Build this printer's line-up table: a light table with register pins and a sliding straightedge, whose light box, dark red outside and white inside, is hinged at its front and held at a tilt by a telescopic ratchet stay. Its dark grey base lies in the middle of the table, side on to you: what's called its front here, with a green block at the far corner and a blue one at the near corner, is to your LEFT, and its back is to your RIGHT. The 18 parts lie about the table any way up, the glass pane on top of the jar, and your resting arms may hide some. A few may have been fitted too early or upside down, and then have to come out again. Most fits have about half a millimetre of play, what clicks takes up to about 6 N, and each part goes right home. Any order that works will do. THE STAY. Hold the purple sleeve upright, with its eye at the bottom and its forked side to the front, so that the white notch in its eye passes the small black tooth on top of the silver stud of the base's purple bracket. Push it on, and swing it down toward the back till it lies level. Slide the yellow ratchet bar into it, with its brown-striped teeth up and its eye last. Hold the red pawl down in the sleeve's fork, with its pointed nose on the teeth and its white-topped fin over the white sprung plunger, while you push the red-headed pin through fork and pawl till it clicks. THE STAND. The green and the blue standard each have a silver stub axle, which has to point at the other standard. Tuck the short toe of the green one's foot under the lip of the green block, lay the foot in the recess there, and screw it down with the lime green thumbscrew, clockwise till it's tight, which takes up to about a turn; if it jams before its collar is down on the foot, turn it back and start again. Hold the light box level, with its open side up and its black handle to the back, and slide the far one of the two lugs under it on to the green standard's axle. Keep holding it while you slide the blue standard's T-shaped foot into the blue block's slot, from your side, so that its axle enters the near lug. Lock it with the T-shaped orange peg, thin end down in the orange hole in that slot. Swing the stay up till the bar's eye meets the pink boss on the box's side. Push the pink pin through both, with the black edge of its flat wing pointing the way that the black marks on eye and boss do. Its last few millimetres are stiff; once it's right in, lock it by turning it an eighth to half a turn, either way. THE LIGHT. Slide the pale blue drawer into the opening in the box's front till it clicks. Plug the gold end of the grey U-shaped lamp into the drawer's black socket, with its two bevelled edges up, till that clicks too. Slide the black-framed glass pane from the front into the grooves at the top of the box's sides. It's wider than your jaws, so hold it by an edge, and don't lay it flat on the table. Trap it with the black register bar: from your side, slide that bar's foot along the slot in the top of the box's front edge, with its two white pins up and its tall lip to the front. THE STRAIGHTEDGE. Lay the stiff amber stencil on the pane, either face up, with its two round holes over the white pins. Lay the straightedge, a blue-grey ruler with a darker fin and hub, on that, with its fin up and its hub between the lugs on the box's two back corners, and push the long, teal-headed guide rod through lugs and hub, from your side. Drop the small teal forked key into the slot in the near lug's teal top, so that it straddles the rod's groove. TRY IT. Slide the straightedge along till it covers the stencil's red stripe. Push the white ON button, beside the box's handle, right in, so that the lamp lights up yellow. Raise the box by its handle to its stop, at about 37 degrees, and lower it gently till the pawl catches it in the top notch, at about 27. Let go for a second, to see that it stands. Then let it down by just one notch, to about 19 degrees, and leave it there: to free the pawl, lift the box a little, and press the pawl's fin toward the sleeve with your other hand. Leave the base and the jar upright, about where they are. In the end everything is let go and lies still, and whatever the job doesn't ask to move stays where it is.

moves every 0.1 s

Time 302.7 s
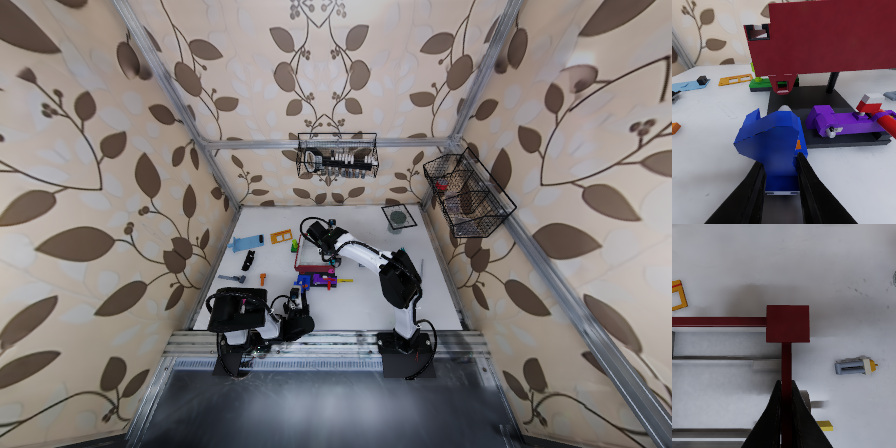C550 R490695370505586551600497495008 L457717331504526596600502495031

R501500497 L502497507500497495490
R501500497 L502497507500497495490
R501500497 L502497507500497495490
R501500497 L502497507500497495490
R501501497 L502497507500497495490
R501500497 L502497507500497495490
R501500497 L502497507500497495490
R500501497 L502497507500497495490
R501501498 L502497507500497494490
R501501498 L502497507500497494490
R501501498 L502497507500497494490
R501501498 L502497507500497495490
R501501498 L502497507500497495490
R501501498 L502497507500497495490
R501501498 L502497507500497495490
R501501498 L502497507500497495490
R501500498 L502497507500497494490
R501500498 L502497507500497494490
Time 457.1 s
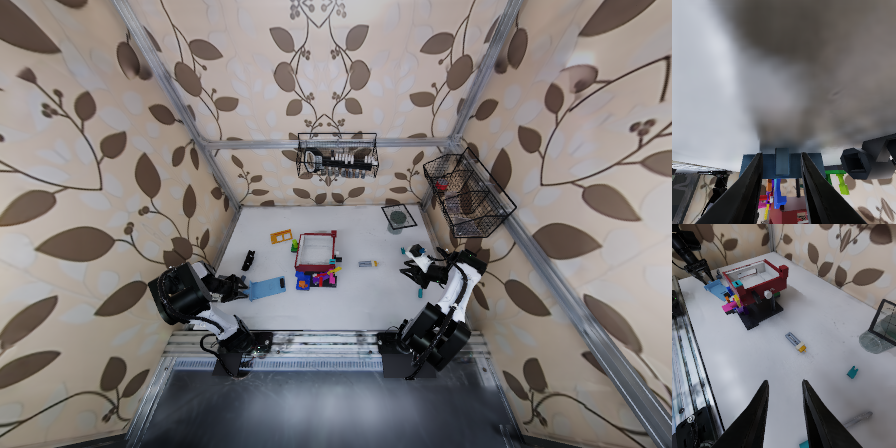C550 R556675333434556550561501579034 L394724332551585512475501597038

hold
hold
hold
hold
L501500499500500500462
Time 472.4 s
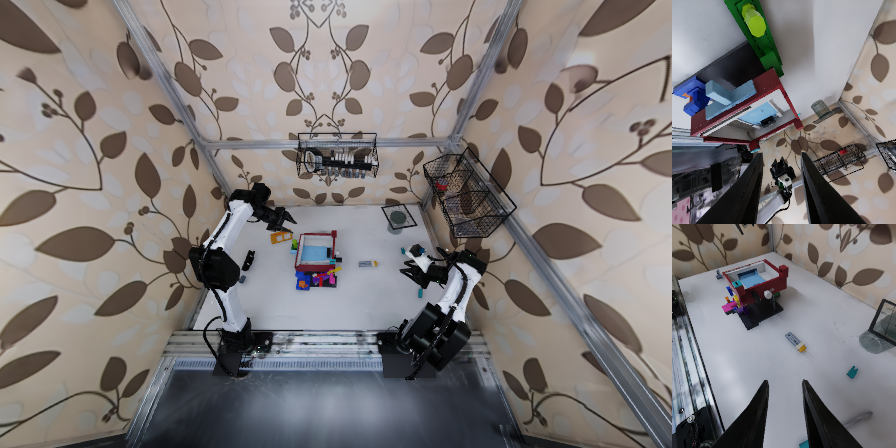C550 R557675333434556550561501579034 L452667380567574506537460584038

L539484508533542493500
L549493501536543496500
L562508492538544500500
L567516493541543501500
L569523494544541502500
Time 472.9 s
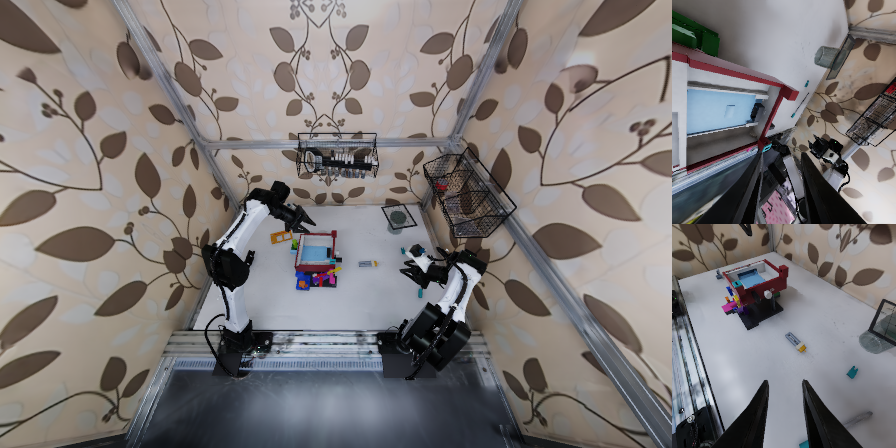C550 R557675333434556550561501579034 L475666373571570495567434533038

L568520495548539501500
L568514498552537499500
L569508500554537496500
L571506502555536494500
L573507503555536493500
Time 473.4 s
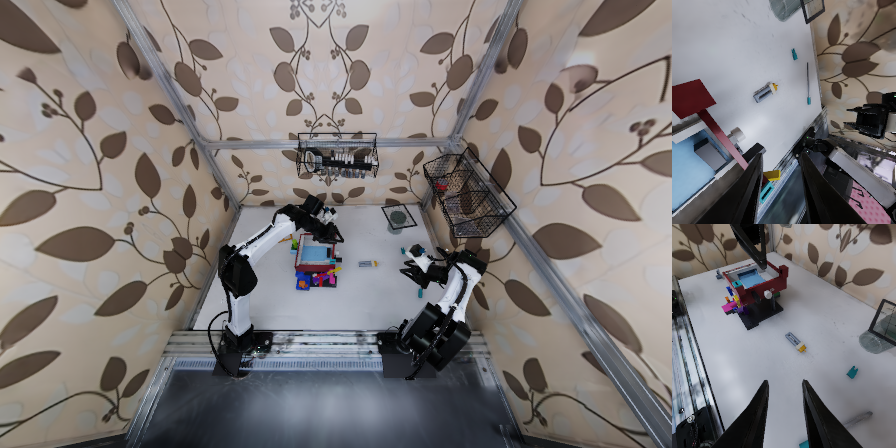C550 R557675333434556550561501579034 L502674362570571494564433462038

L573515503554536493500
L574525504553536494500
L561552512549535502500
L549571518546533508500
L527583526540530515500
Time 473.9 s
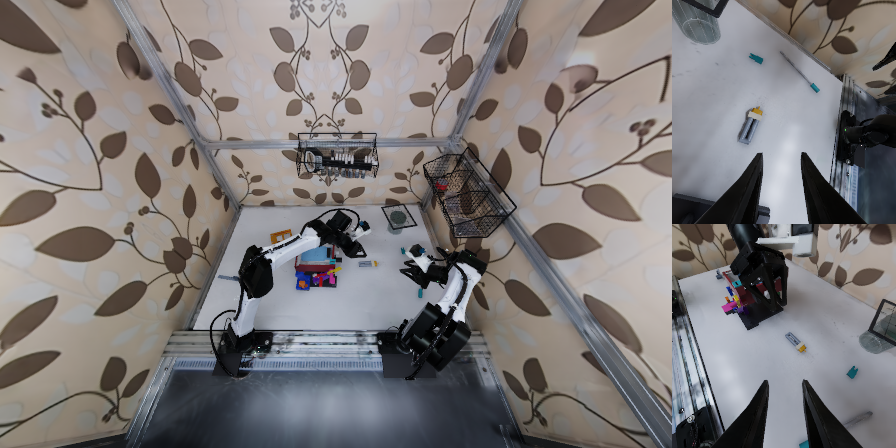C550 R557675333434556550561501579034 L525689357568573496532466412038

L511585531536528518500
L502575530530525518500
L497568526525523518500
L498546519518516513500
L499527514512510508500
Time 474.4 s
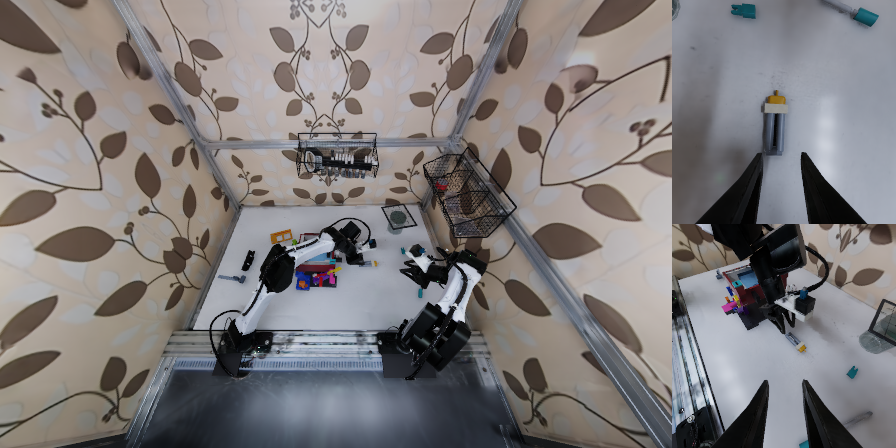C550 R557675333434556550561501579034 L525713363552586500510494401038

L500514510508506504500
L503508510507503502500
L503510509505502502500
L503511509504501502500
L503511507503501501500
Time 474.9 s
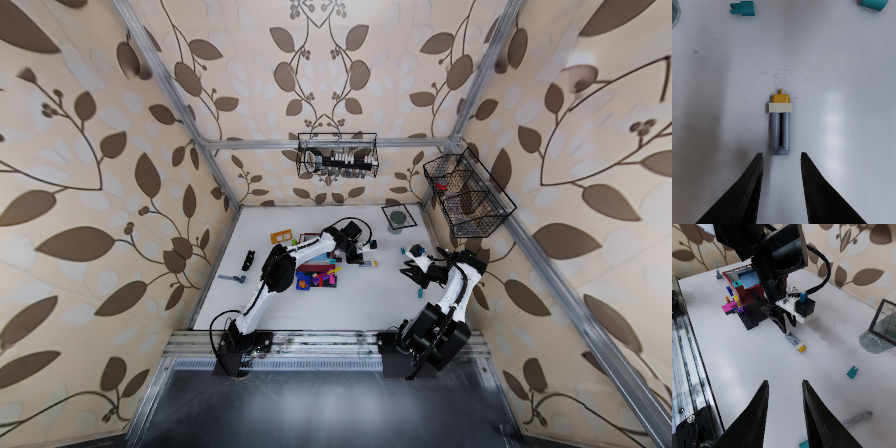C550 R557675333434556550561501579034 L526714364550586503507500400038

L501510504
L501506502
L502501502
L502500501
L502500501
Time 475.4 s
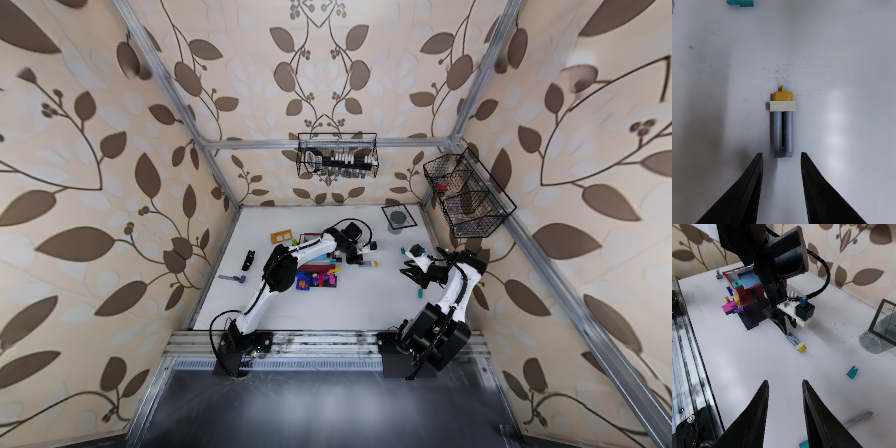C550 R557675333434556550561501579034 L526716365549587504506501400038

hold
hold
hold
L499502499
L499501498
L499502499
L499502499
hold
L499501499
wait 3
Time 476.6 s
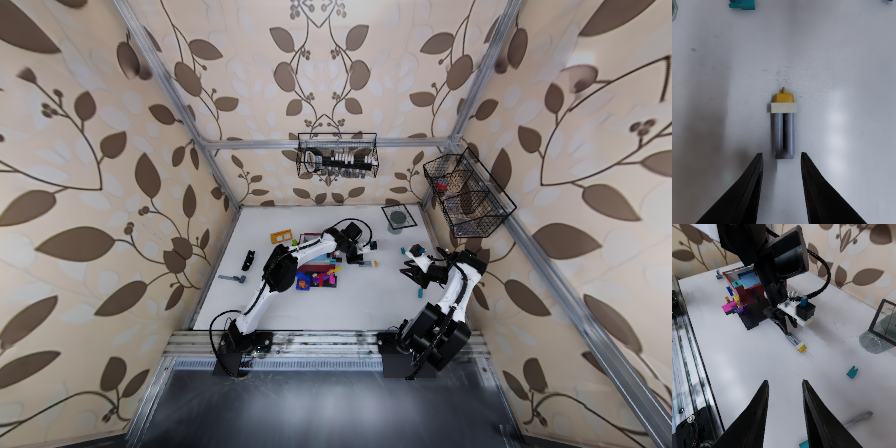C550 R557675333434556550561501579034 L526716365550587504506501400038

L504508499500501500516
L507514498500501501516
L507514498500501501508
L509512499
L511504503
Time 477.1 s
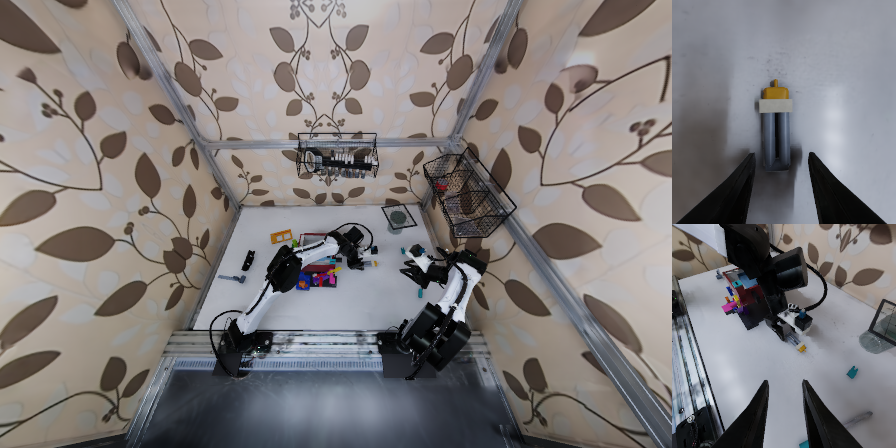C550 R557675333434556550561501579034 L527723363547588501505499400054

L512499506503500497500
L510495507503499497500
L510495506503499497500
L510495506503499497500
L511497506503499497500
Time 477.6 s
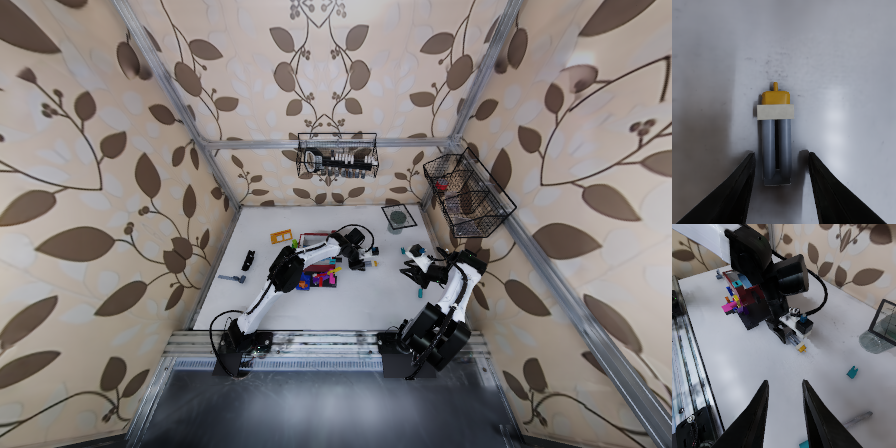C550 R557675333434556550561501579034 L528725364548588502504499400054

L511499506502499498500
L509500505
L507500504
L504500502
L503500502
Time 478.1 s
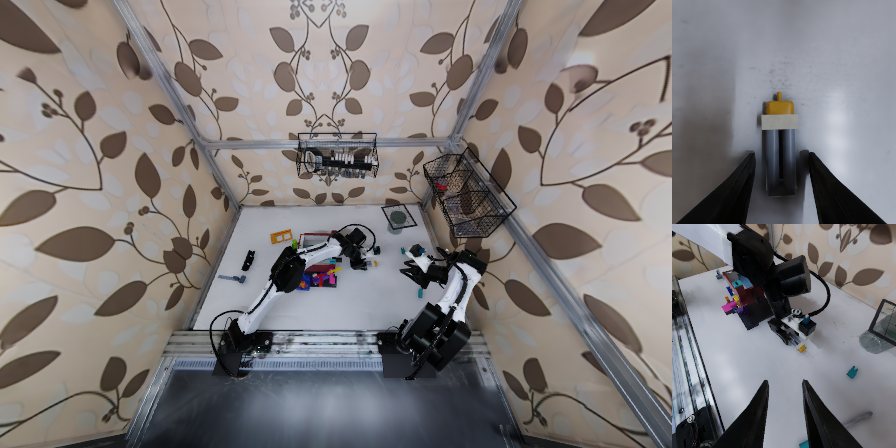C550 R557675333434556550561501579034 L530725365549587502505500400054

L502500502
L502500502
L502500501
hold
hold
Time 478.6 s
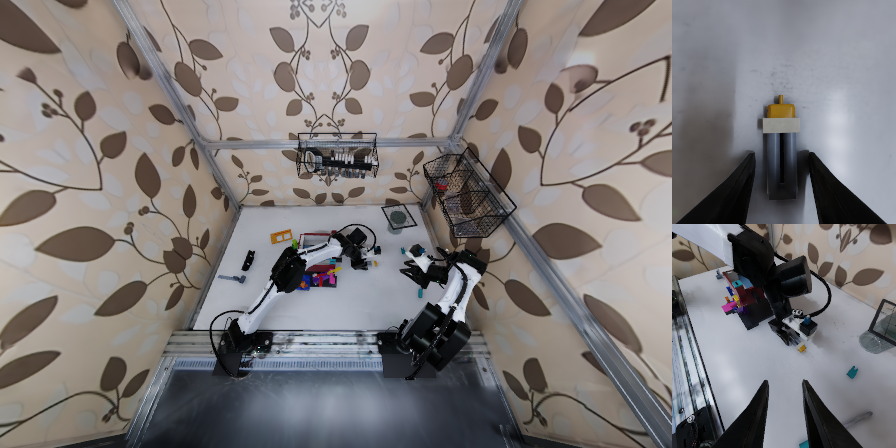C550 R557675333434556550561501579034 L531725365549587503505501400054

hold
L499500500500500500460
L499500500500500500460
L499500500500500500466
L499500500500500500474
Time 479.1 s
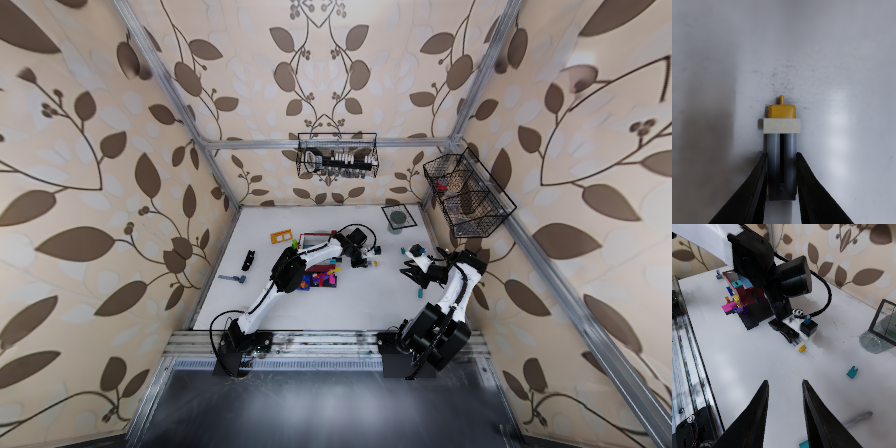C550 R557675333434556550561501579034 L531725365549587504505501400028

L499500500500500500474
L499500500500500500474
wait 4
L499487499
L499475499
L494454499
L490434500
L484411502502501498490
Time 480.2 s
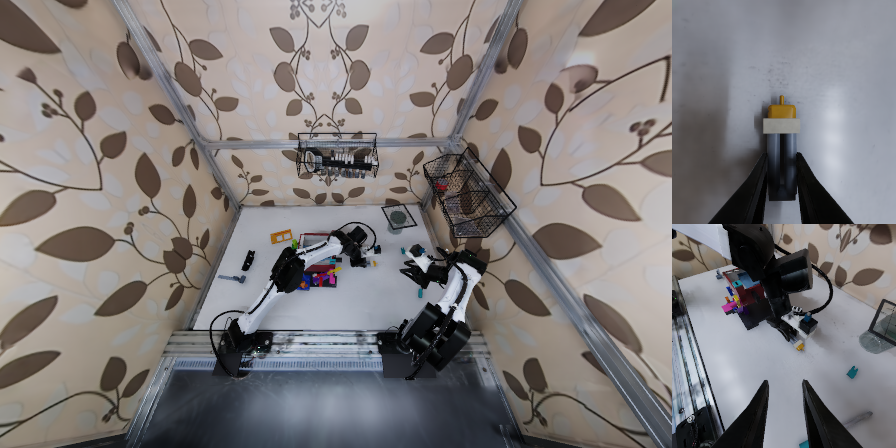C550 R557675333434556550561501579034 L529721364546589501505498400028

L476394503503502497490
L472392502504502496490
L469400501503502497490
L466419495501502498490
L465434489500503499490
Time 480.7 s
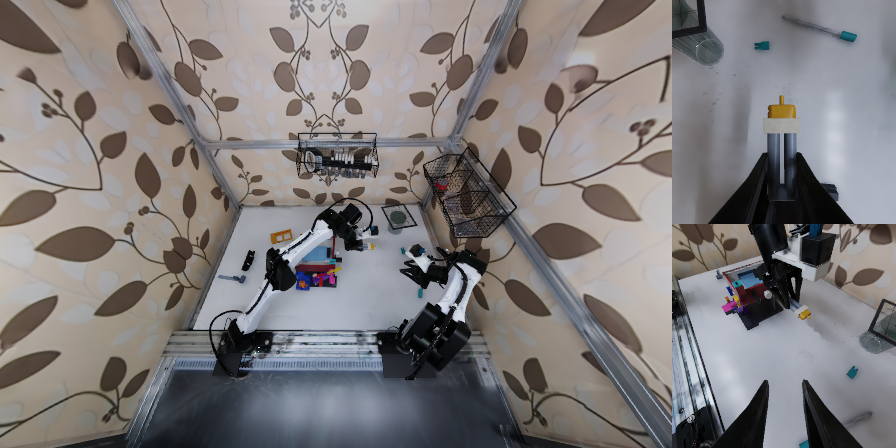C550 R557675333434556550561501579034 L522689366548587505505503400028

L453443482497504502490
L444432480499504501490
L443411490506504493490
L445396497513504487490
L456409501515505485490
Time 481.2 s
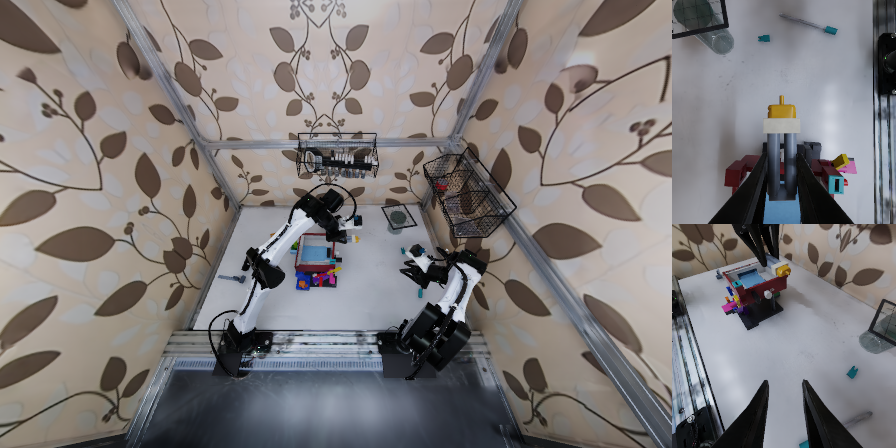C550 R557675333434556550561501579034 L503669365548587507504506400028

L466433500513505488490
L471463497508505493490
L473479497506505495490
L473487499506505495490
L474485501509504492490
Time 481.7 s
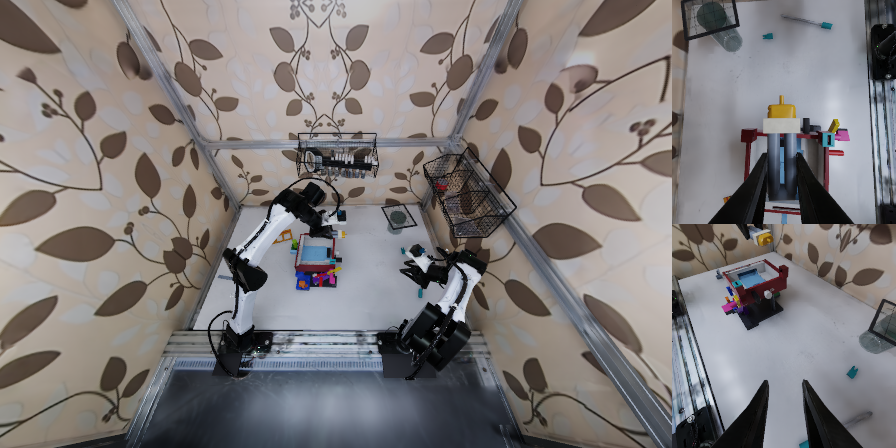C550 R557675333434556550561501579034 L490665365548587508502508400028

L477484502509504492490
L479485502507504493490
L486485504501504497490
L488490501494504501490
L486499498492504501490
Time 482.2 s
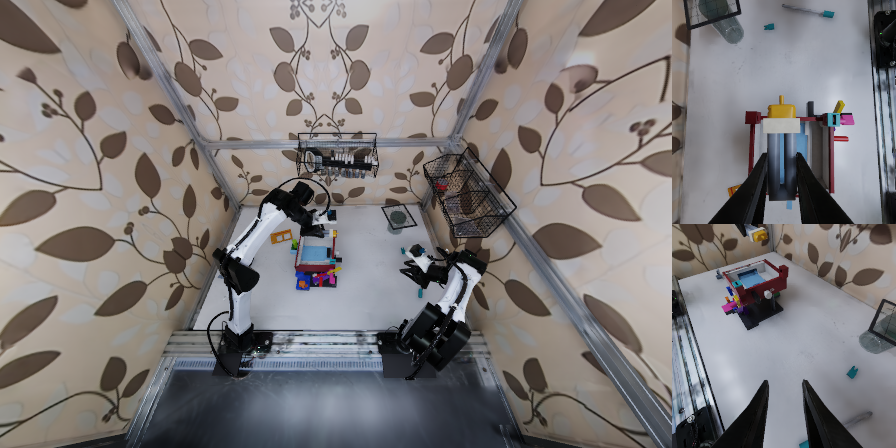C550 R557675333434556550561501579034 L483665367548587508500509400028

L479515493491504502490
L473525489492503501490
L474520492498503498490
L479507497504503493490
L484497502509503490490
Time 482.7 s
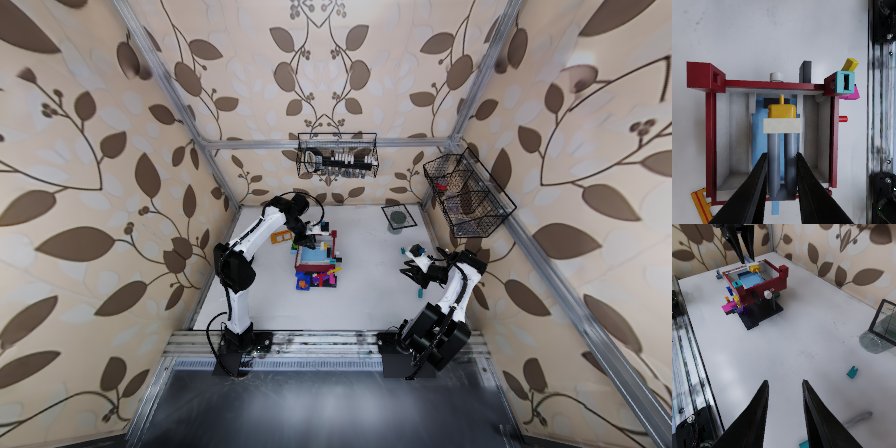C550 R557675333434556550561501579034 L472682364540591493499493400028

L489496505510503490490
L492499505509503491490
L497499506508503492490
L499498505507503492490
L501494505507502492490
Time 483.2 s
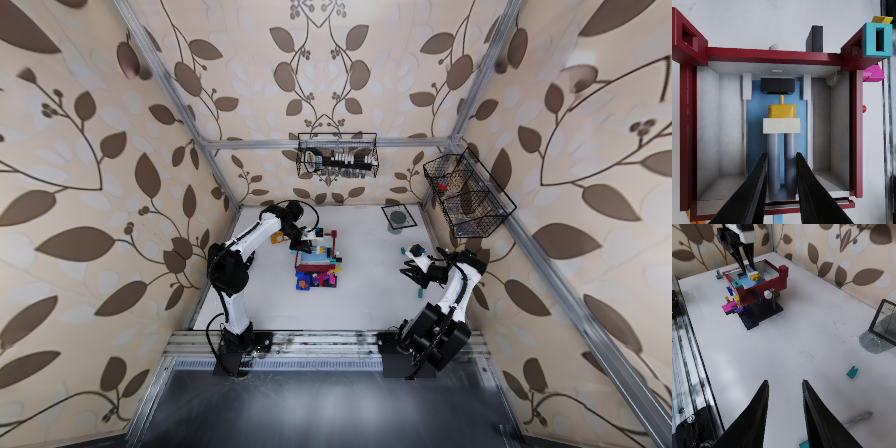C550 R557675333434556550561501579034 L467691364542590495498495400028

L501491504507502492490
L502488504507501493490
L503487504507501493490
L503487503506501493490
L502488502505501494490
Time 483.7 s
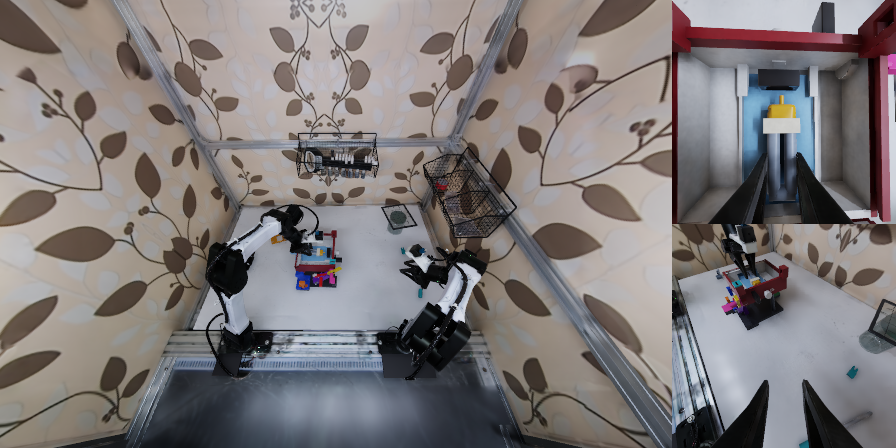C550 R557675333434556550561501579034 L467696365543590496498496400028

L502489502505501494490
L502490503505501494490
L502492502505501494490
L501495502504501495490
L500495501503501496490
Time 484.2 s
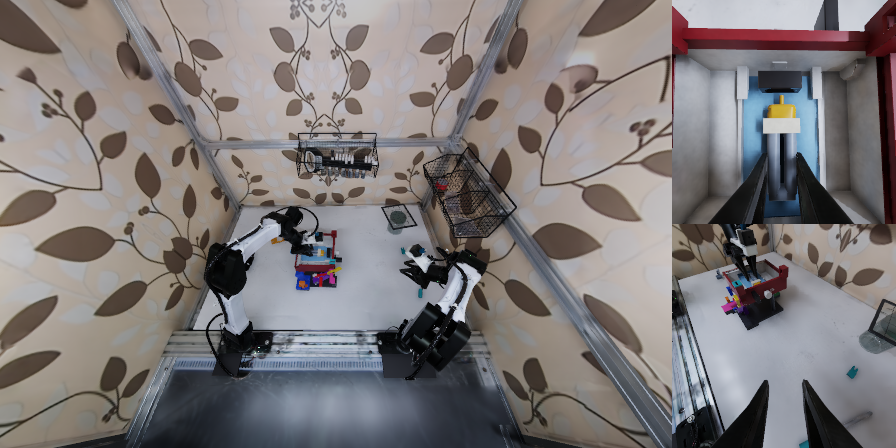C550 R557675333434556550561501579034 L468697365547588498497499400028

L499493501503501497490
L498493501
L498493500
L497493500
L497493500
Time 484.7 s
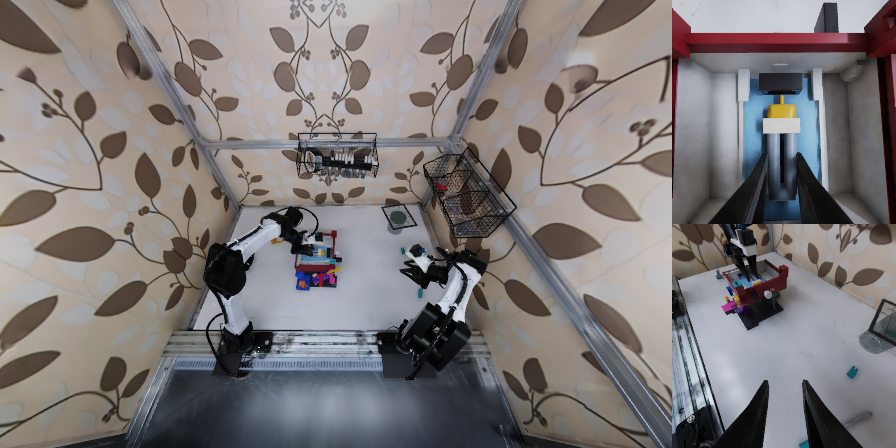C550 R557675333434556550561501579034 L468697365548588498496500400028

L497493500
L497493500
L498493500
L500493499
L501494499
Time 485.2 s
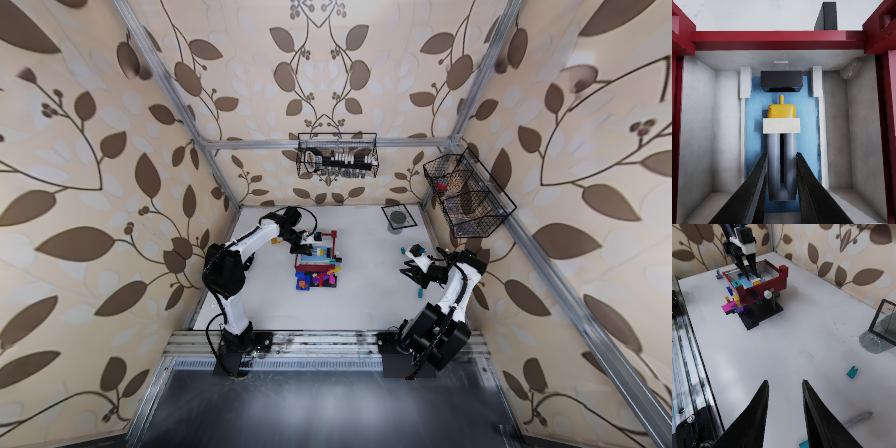C550 R557675333434556550561501579034 L467697365548588499496501400028

L501496499
L501497500
L502498500
L502499500
L502498501
L502498501
L502499501
L502498501
L501499501
L501499501
hold
L501499501
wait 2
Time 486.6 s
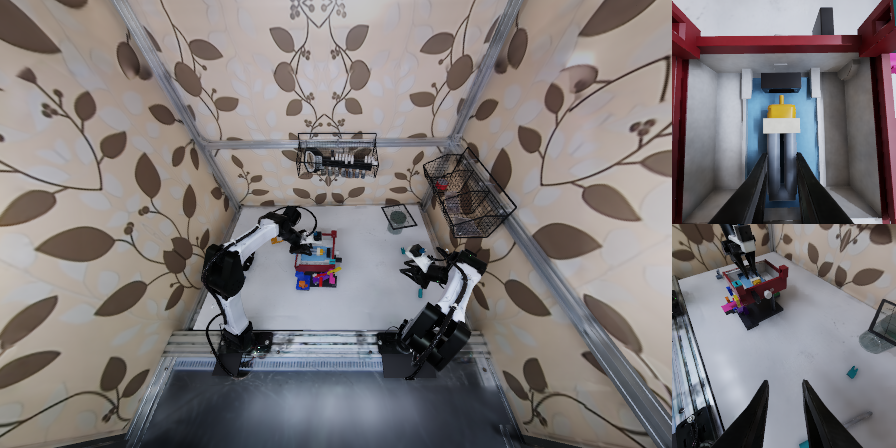C550 R557675333434556550561501579034 L467696365548588500496502400028

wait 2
L500503500
L500506500
L500507500499500499490
L502507500
L504507499
L504508499
L502508499
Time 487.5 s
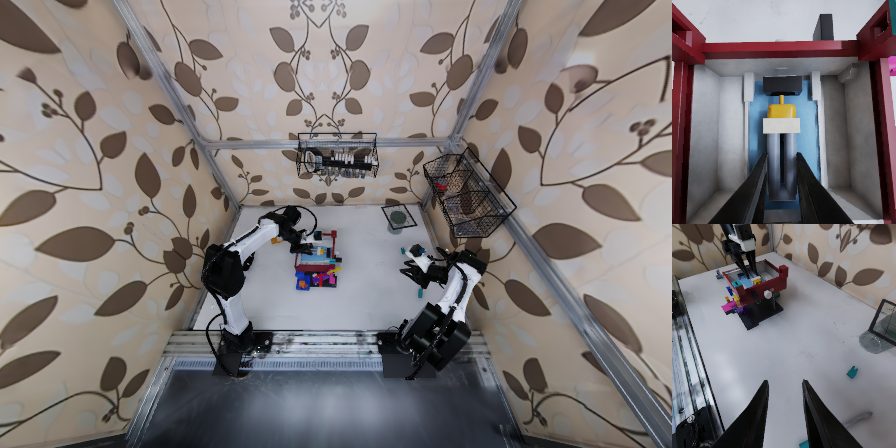C550 R557675333434556550561501579034 L468695366549587500496502400028

L501508500
L501508499
L501508499
L501508499
L501508499
L500508498
L500508498
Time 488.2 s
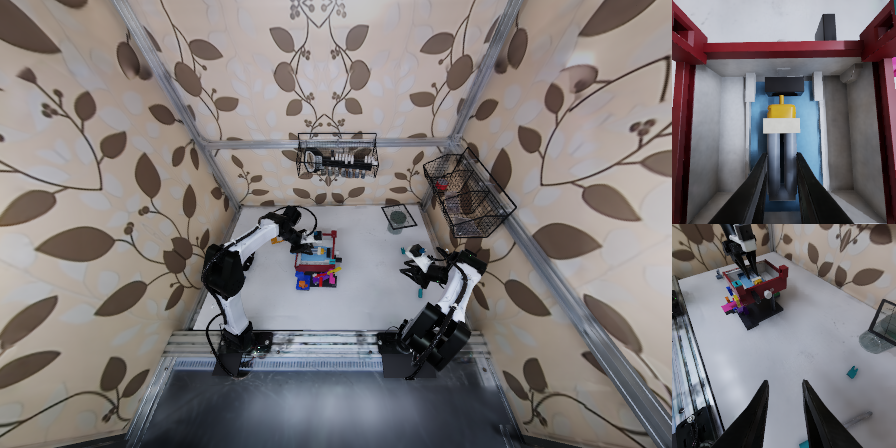C550 R557675333434556550561501579034 L468696366550587500497502400028

L500507499
L501505499
L501503499
hold
hold
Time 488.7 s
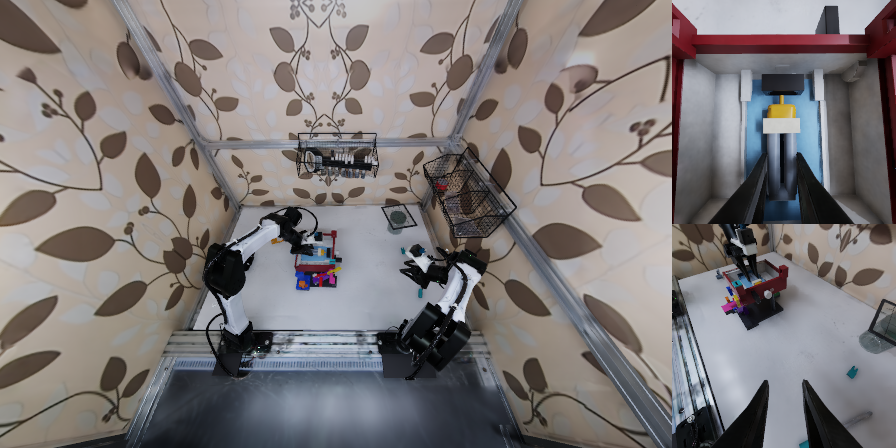C550 R557675333434556550561501579034 L468697366549587499497501400028

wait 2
L501500500
L502500500
L504500500
L504500500
L504500501
L504499501
L504499502
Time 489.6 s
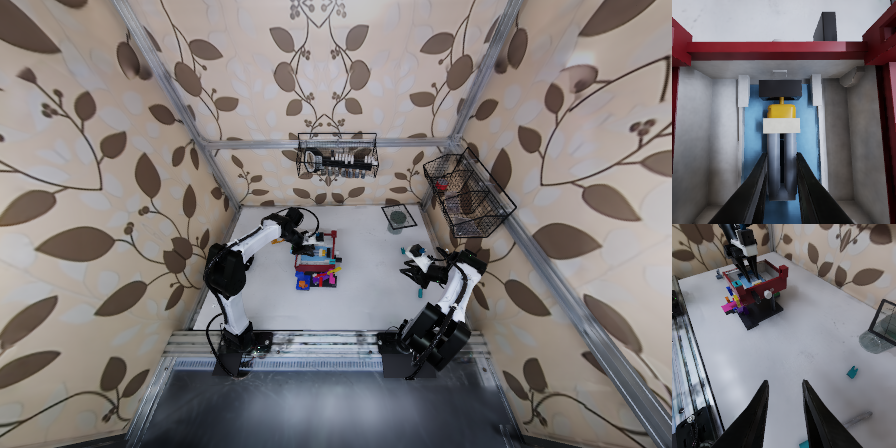C550 R557675333434556550561501579034 L470697365549587499496500400028

L505499502
L505499502
L505499502
L505499502
L505500503
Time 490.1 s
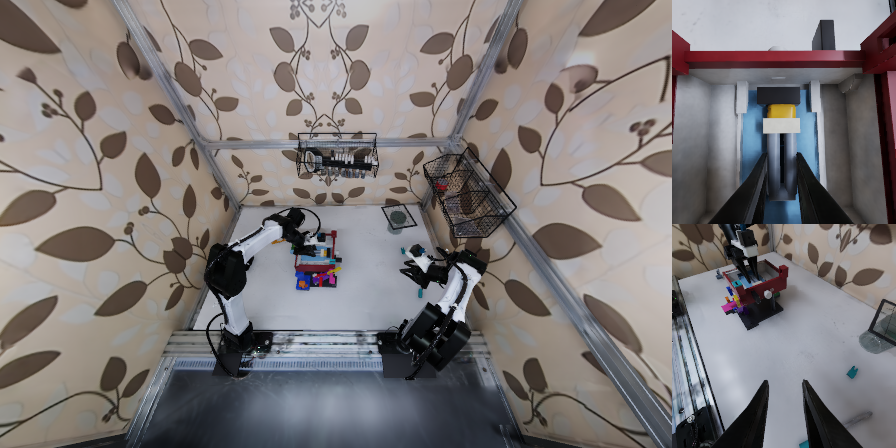C550 R557675333434556550561501579034 L472697365550587499496500400028

L506500503
L506500503
L505500503
L504500503
L504499502
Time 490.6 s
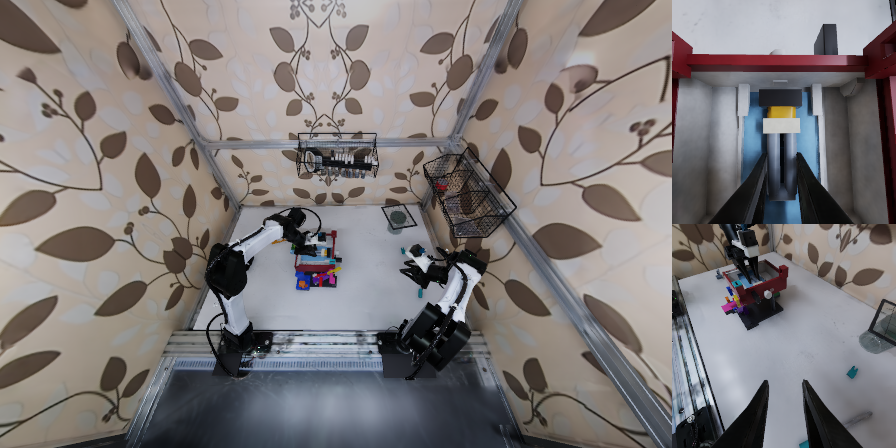C550 R557675333434556550561501579034 L472697365550587499497500400028

L504500502
L503500502
L502500501
hold
L498500501
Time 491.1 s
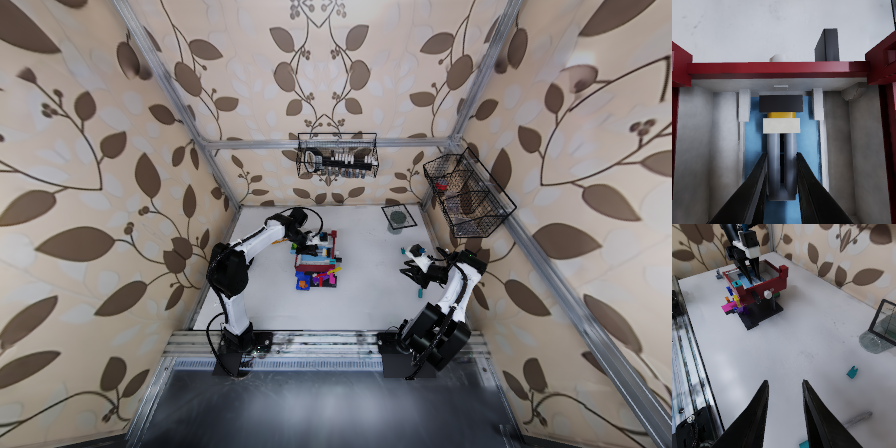C550 R557675333434556550561501579034 L474697365549587499496501400028

L498500501
L498500501
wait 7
L502499500
L506498500500501498490
L509496500
L512495500501501497490
L511495500501501496490
L514495500502502496490
L517494500502502495490
L517493500502502494490
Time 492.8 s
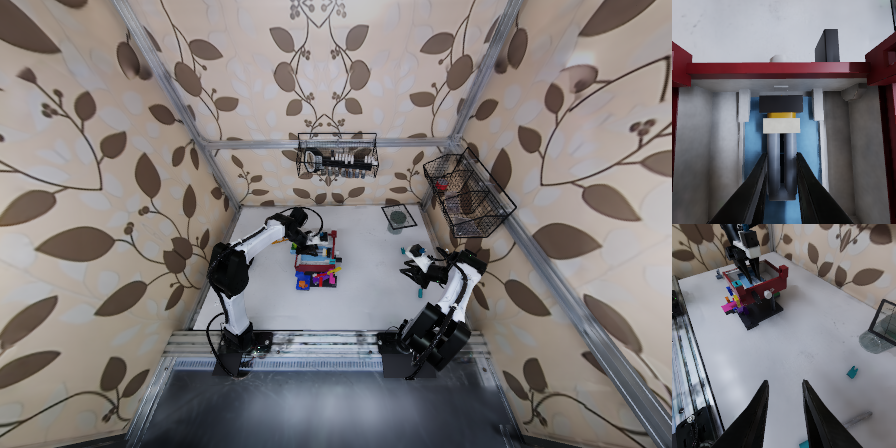C550 R557675333434556550561501579034 L474697365549587498497500400028

L520493500502503494490
L523492500502503493490
L523491500502503493490
L521492499502503493490
L519491499502503493490
